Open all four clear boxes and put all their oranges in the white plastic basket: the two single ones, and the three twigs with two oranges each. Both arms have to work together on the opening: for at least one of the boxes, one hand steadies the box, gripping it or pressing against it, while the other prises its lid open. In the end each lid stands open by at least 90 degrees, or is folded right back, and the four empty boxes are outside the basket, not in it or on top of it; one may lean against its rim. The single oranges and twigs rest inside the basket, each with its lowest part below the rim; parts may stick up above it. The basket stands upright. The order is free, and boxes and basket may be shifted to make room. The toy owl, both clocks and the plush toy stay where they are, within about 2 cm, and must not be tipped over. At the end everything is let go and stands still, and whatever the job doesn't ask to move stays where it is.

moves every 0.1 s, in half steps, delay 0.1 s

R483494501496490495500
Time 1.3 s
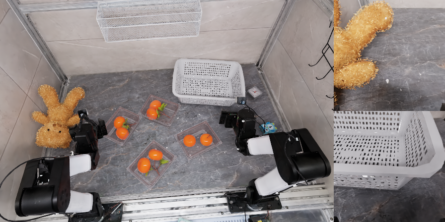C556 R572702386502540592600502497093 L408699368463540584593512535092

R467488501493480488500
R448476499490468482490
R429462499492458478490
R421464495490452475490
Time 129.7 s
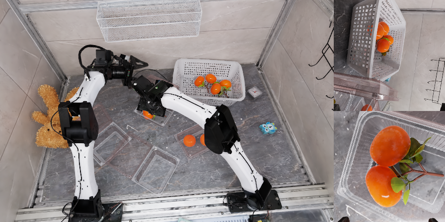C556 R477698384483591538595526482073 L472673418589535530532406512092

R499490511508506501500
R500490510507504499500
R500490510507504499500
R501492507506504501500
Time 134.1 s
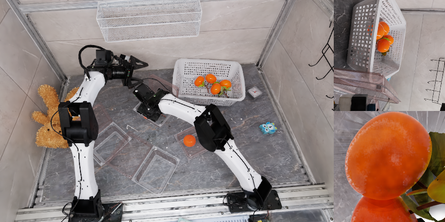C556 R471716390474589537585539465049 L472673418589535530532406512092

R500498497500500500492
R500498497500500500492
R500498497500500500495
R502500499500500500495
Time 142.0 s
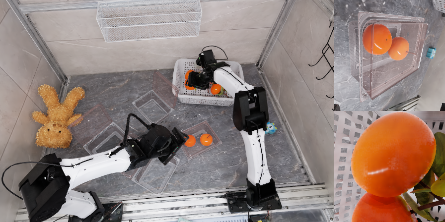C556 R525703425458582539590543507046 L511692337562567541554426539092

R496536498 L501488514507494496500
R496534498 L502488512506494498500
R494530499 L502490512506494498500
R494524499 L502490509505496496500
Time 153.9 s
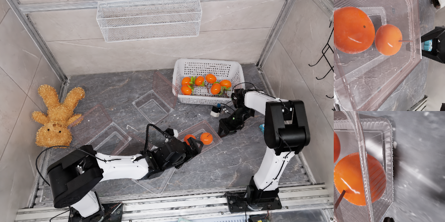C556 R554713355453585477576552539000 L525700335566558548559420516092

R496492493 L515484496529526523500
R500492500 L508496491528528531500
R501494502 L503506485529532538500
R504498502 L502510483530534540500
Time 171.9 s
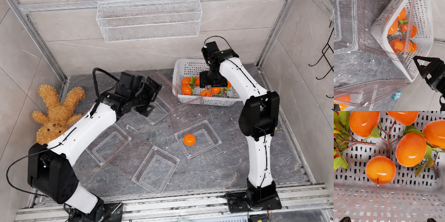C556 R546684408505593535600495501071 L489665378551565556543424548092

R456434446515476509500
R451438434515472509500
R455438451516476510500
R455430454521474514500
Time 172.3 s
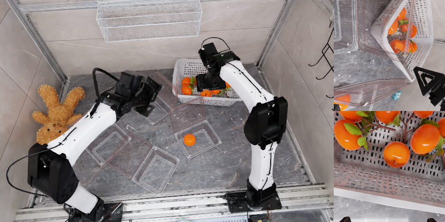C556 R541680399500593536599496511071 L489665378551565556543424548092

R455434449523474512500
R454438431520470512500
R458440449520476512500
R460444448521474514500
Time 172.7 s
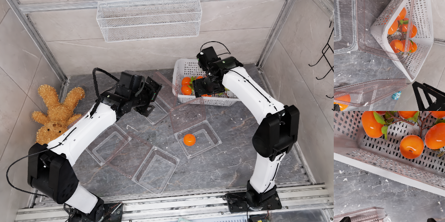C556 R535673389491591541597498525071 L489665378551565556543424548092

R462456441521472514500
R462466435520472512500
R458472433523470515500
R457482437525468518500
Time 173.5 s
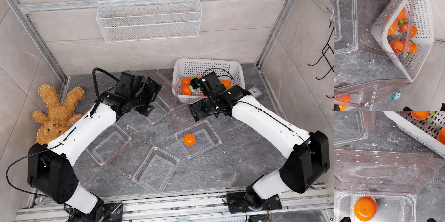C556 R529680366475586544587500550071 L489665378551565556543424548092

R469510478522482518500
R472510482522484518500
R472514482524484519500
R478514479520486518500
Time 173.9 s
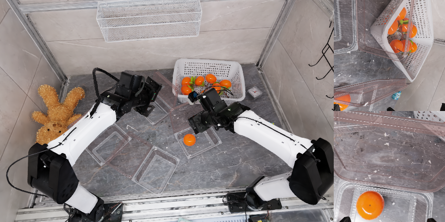C556 R528689360469583546582499557071 L489665378551565556543424548092

R481518480518486516500
R479510486520488518500
R482512484518488516500
R481506487515488516500
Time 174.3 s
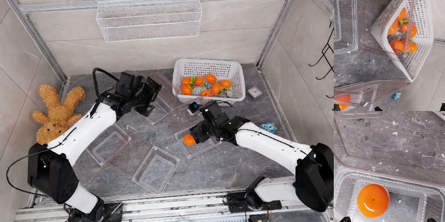C556 R528698355466582546580499560071 L489665378551565556543424548092

R481496492515490516500
R481490495515492516500
R482488494514492514500
R483488495513492513500
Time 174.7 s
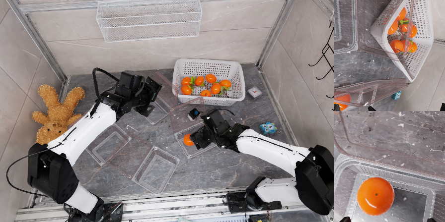C556 R528701353464581546578500562071 L489665378551565556543424548092

R485488494513494513500
R485490494512494511500
R486490493512494511500
R487486497512494511500
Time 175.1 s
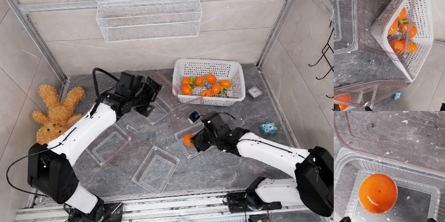C556 R528704352462580547577499564071 L489665378551565556543424548092

R487482500512494511500
R486476501512496511500
R484476503510496512500
R486478501509496511500
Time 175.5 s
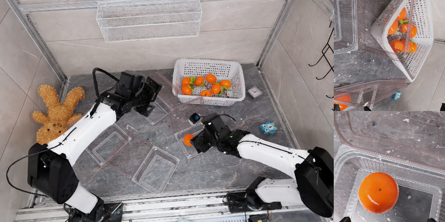C556 R529704351461579547577499564071 L489665378551565556543424548092

R487480500508496509500
R487482500506496508500
R490488500505498506500
R496494501
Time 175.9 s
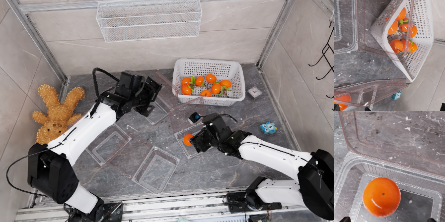C556 R527702352458576549576500565071 L489665378551565556543424548092

hold
hold
hold
R496498501492500494500
R490494500486498486500
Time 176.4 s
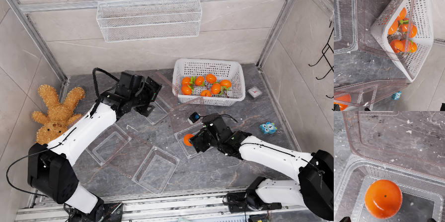C556 R527702351457576549576500565071 L489665378551565556543424548092

R479506512482498484500
R469524522482498484500
R481546518486500486500
R488554510490500490500
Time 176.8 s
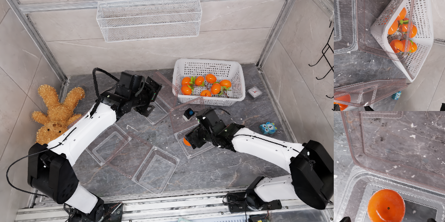C556 R522704355461582543575500567071 L489665378551565556543424548092

R494542508496500495500
R492538509
R497544505
R500548503
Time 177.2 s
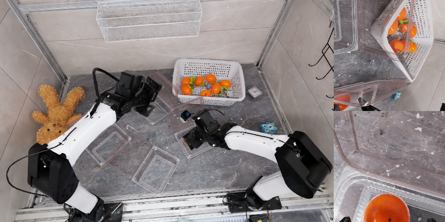C556 R521709355462582542575500567071 L489665378551565556543424548092

R498544501
R498542501
R498532504
R500526503
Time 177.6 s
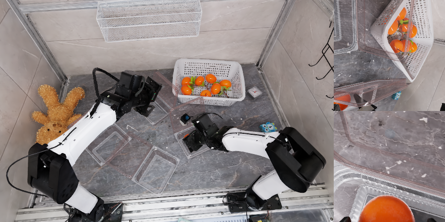C556 R521715355462583542574500567071 L489665378551565556543424548092

R500518503
R500518500
R502518499497500497495
R505520496496500495495
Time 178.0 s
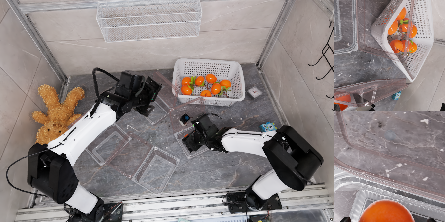C556 R521715356461582543574500567069 L489665378551565556543424548092

R505518496496500495492
R505518496496500495492
R505518496496500495492
R506518495496500495492
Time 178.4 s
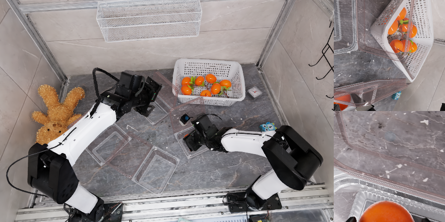C556 R521715356461582543574500567058 L489665378551565556543424548092

R506514495496500495492
R505508496497500497492
R503506497497500497492
R503506497497500497492
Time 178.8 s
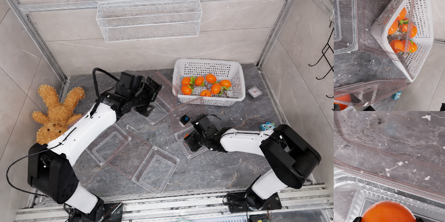C556 R521717356462582542574500567048 L489665378551565556543424548092

R503504497497500497492
R503504497499502498495
R503502497499502498495
R503496500499500498506
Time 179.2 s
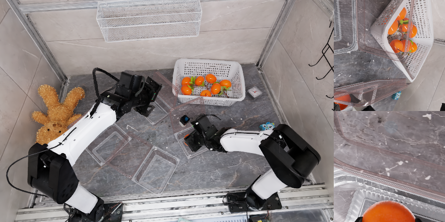C556 R521717356462582542574500567046 L489665378551565556543424548092

R500488500
R498468504
R496448508
R498422510
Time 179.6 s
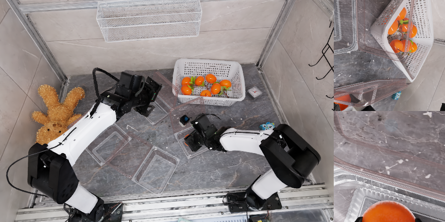C556 R521716355464585540574500567046 L489665378551565556543424548092

R495398512
R496394511505502506500
R499402508504502505500
R504438502
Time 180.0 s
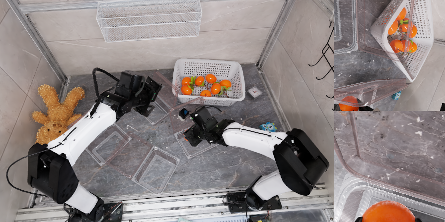C556 R520703357463583541574500567046 L489665378551565556543424548092

R506462501
R506476501
R501474507504502505500
R496470511508502506500
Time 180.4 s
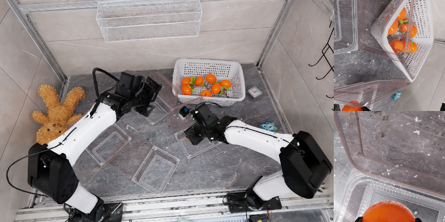C556 R521702355465586538574500567046 L489665378551565556543424548092

R495468512508502506500
R495470512508502506500
R496476511507502505500
R498488507
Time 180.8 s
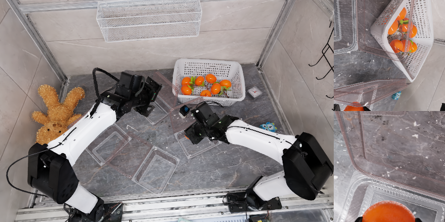C556 R521699356464584540574500567046 L489665378551565556543424548092

R498496504
hold
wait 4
R511474514497508500500
R523446528496516498500
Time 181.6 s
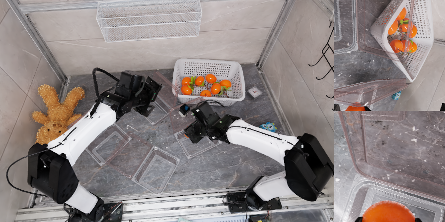C556 R520697357463583541574500567046 L489665378551565556543424548092

R543414540495526497500
R561404540491534495500
R575414532484540490500
R583426525480542488500
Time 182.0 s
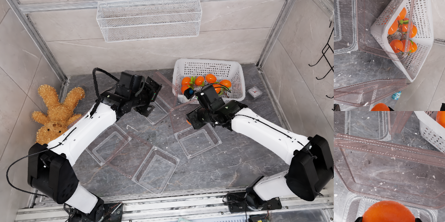C556 R525678367467581549583501555046 L489665378551565556543424548092

R585448528476542486500
R585470534473544483500
R578498542472542484500
R569510547473540486500
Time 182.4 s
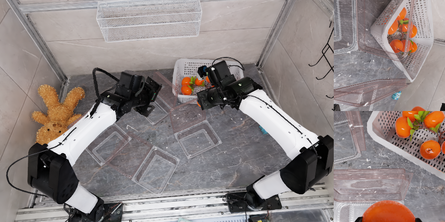C556 R534665375478583552592501539046 L489665378551565556543424548092

R557520538477534488500
R551524544480532491500
R549528550482530491500
R548528559484530493500
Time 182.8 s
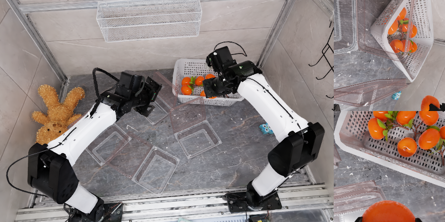C556 R542664386490587548598500521046 L489665378551565556543424548092

R545540564485528491500
R540550565485526491500
R538556565486526493500
R528548544488520495500
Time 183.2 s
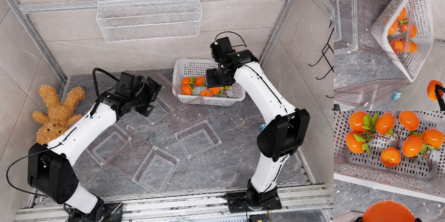C556 R547667398497588547600499509046 L489665378551565556543424548092

R524552542488516495500
R521558545489514496500
R521568560491514495500
R520564543491512495500
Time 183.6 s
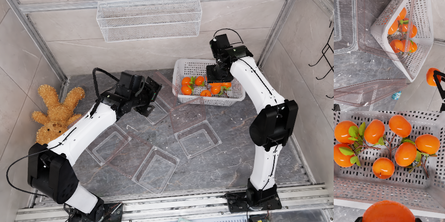C556 R550672406501589545600498502046 L489665378551565556543424548092

R516570541492510496500
R513572541495510497500
R512576550496510498500
R514590545496510498500
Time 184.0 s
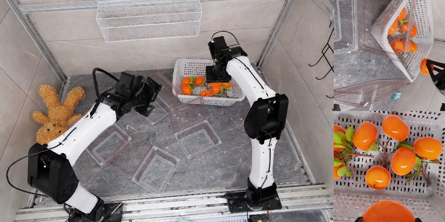C556 R551680413504591542600497498046 L489665378551565556543424548092

R513592535496508498500
R512584524497506497500
R510580515496506498500
R510576510495506497500
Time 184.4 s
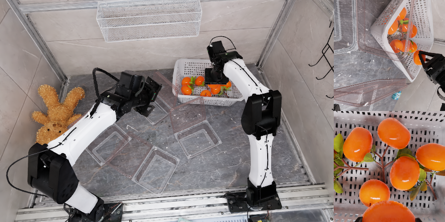C556 R552691419504590543600497496046 L489665378551565556543424548092

R511572504495506497500
R511564501495504497500
R512560498493504498500
R512554498493504498500
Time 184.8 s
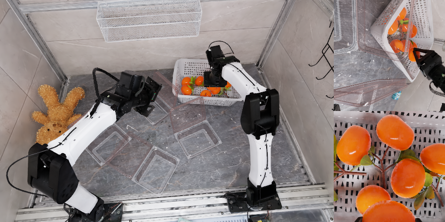C556 R552695420505590543600497495046 L489665378551565556543424548092

R512556496492504496500
R511560491492504496500
R512564490489504496500
R511560488489504496500
